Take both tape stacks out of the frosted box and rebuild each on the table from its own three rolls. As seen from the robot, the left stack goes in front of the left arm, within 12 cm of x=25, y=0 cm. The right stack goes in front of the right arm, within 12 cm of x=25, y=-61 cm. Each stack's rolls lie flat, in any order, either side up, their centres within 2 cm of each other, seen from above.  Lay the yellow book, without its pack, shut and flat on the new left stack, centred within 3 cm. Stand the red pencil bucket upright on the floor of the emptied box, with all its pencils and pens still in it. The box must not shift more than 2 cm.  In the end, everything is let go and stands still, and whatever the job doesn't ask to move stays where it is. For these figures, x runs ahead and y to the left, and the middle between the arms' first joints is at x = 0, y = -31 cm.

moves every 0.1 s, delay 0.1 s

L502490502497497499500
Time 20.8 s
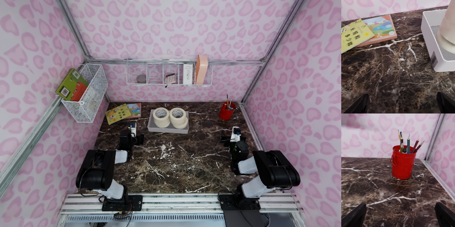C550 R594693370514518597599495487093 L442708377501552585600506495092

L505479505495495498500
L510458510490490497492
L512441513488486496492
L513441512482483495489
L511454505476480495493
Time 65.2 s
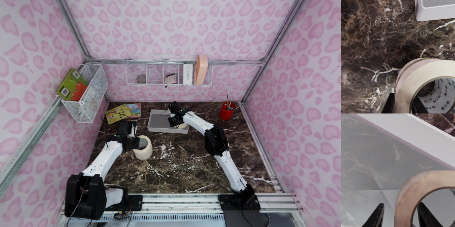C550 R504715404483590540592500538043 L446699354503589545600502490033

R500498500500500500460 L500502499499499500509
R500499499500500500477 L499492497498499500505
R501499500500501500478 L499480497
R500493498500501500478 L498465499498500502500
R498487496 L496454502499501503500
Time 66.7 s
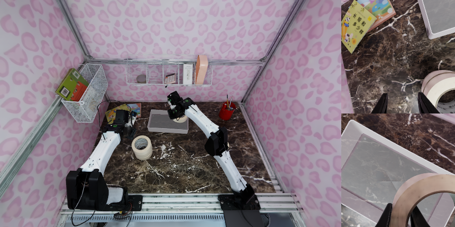C550 R504691402480589542592502539024 L438685366490584554593527475041

R525469473498504497490 L479509521503509518500
R533477470500506498490 L479510521503509519500
R537475470503507500490 L480509521503509518500
R534464482509508504490 L480510521503509519500
R530463490513509506490 L480509522504509519500
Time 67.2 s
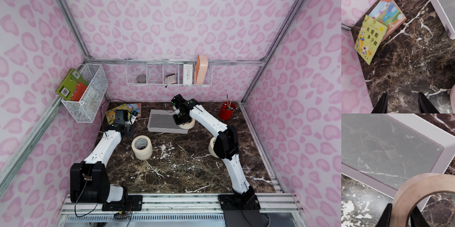C550 R515690388489594531593500536024 L431687374481577560583546467041

R531470491511509505490 L481509522504509518500
R535478487509509503490 L480508523504509518500
R536480485508509502490 L480507524504509519500
R535481484508509502490 L481507523504509518500
R536480483508509502490 L481507523504509518500
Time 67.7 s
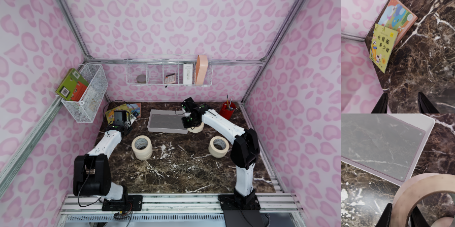C550 R527687379489593535596501528024 L425690382474569568567563462041

R537481483508509502490 L480507523504509519500
R537482483507509501490 L481507522505509518500
R538484482507509501490 L482508523505509518495
R538486481506509501490 L481508524505510518495
R537488480506508500490 L482506524505509518500
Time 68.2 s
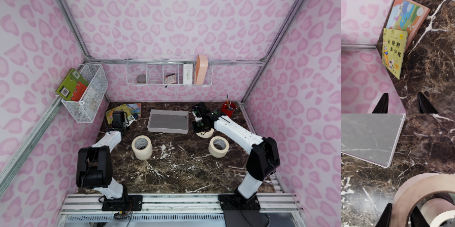C550 R541685370491592538598501520024 L418693389469559575549577459039

R538490480506508500490 L482510525506509518500
R538493479506508500490 L484514525506510518500
R537496480505508500490 L485517525506510517500
R532501484505506500490 L487523521507508514500
R524504489505504500490 L490522519508507512500
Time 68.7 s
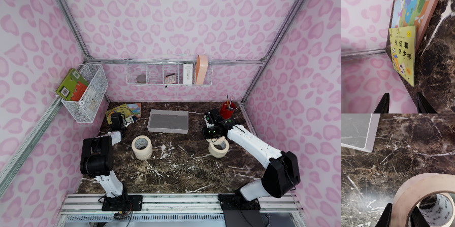C550 R556685360495592540599501510024 L410700398466547581526588460037

R519506491505503500490 L493522516508505510500
R514505493505502500490 L494517514507504508500
R511501495505501500490 L495512511507503506500
R508497498505501500490 L496506508506502504500
R506497500505500500490 L497508505504502503500
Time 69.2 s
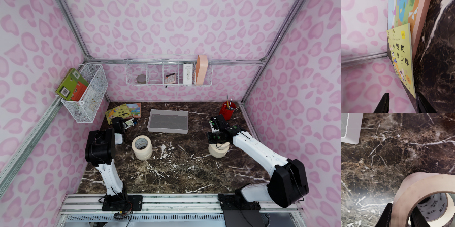C550 R561690356496592540600501507024 L407707403467538586516592465037

R505498500505500500490 L498511504503501502500
R506500498504500500490 L498515502
R506500498504500500490 L498518501500501501500
R506499498504500500490 L498518501500501501500
R505499498504500500490 L498517501
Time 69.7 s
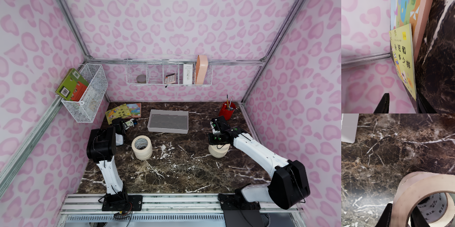C550 R563692355497591540600501507024 L407709404467534588514594468037

R504497499504500500490 L499515500
R503496500504500500490 L499512499
R503494500504500500490 L499510499
R503494500504500500490 L499510499
R503495499504500500490 L499511498
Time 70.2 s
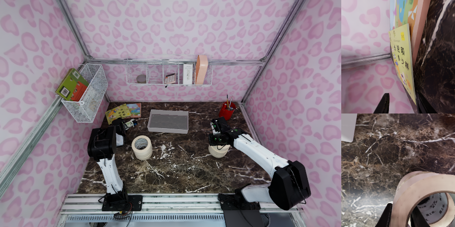C550 R563693355497591541600501507024 L407710405467533588513594470037

R503495499504500500490 L499511498
R503495500503500500490 L500507499
R502496502 L500503500
R502499502
hold
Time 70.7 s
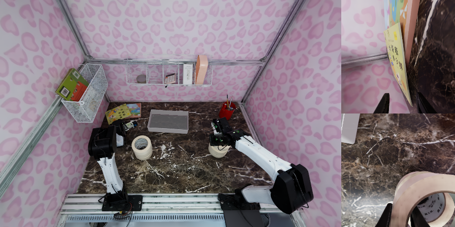C550 R563691355496590544600501507024 L406713404467535588513594468037

hold
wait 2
R501506500 L499504503499500500500
R501511501 L498509505497500500500
R501514501 L497511507496500499500
R500514502 L496509509496500499500
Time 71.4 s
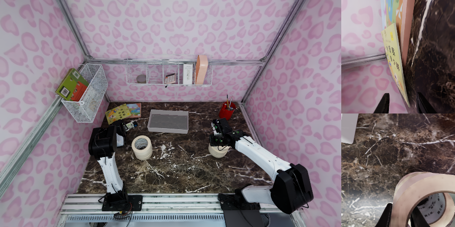C550 R564693355496590544600501507024 L406715404467536587514593466037

R499510503 L497504507
R499507503 L498503504
R499505502 L499502502
R499505501 L499502502
R499506500 L499501502
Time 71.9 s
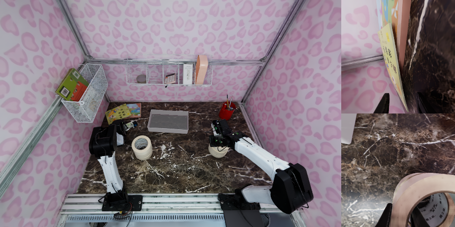C550 R564694356496589545600501507024 L406716406467538587514592465037

R499507500 L499501502
R499509499 L499501502
R500510499
R500507499500500500514 L498505506
R499504501500500500510 L496508510
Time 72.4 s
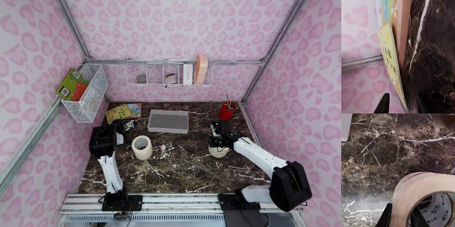C550 R564698355497590543600501507024 L405717407467539586514592464037

R498500502500500500518 L494507516
R499500500500500500508 L493506517
R499494499499499500505 L493506517
R499487499 L494506517
R499475498 L494507516
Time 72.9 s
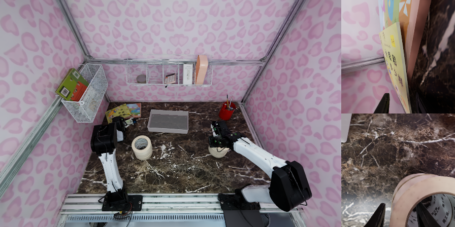C550 R564697356497589545600500507042 L402717415467537587514593466037

R498463499 L495507514
R501455501499501501500 L497503507498500499491
R504452502499502501500 L500498501498500499491
R505465498 L501497498499500500495
R510479506497505499500 L501490499502500501486
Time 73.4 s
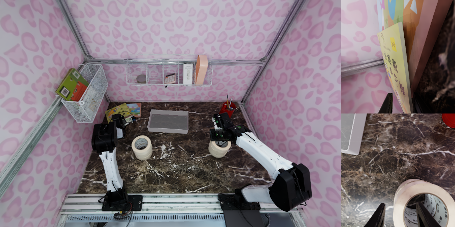C550 R564683360496588548600501506042 L401718418467539586514592464028

R515490515497508499500 L502484498504500502486
R514494516497508499500 L502483498505500502492
R515494523499509499496 L501477499508500503485
R514492527500510500500 L501471501511500503486
R512492525501509500500 L501472501510500503491
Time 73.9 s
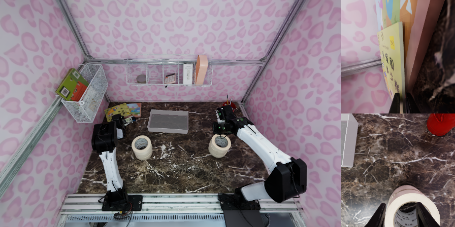C550 R569679369502588548600499496039 L401718418467537587514593466009

R514492528502511500500 L501471501509500503492
R515492530502512500500 L500469502509500504493
R512491528503510501500 L500470502509500503493
R514491530503512501495 L503462498508500503493
R515491532503512501495 L505454493507501502494
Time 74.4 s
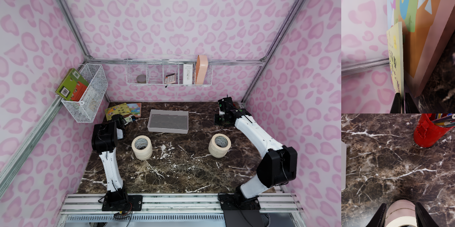C550 R574677380509587549599498485037 L401715419467532589512595470007

R512491529503511501500 L506455493506501502494
R512493525502510500500 L508449491505501502494
R512494522501510500500 L510448489504502502495
R512492526502511501500 L512445484503502501496
R511495519501509501500 L510452488504502501496
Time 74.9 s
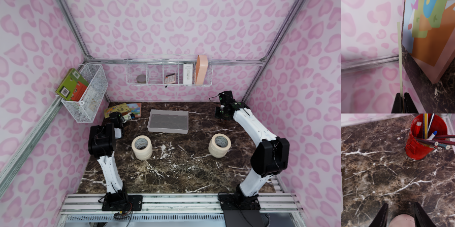C550 R579674393516584552596499473034 L402701415467531589511595472005

R511498516500509500495 L513452487505503501496
R511497517500509500495 L516456484504503501496
R512495524501510500500 L520455478502504501496
R511497518500509501500 L518457483503503501496
R512499517499509500500 L521460478505503501496
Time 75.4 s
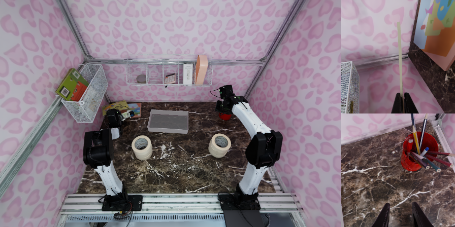C550 R583673403521582554593500464030 L405687410469529591510596473005

R512499517499509500500 L524470471504504500496
R513498523500510500500 L528478463502504500496
R511501515499509500500 L522478472503503500496
R510505515498508500500 L523476472505503500496
R509508515498507500500 L523480469506503500496
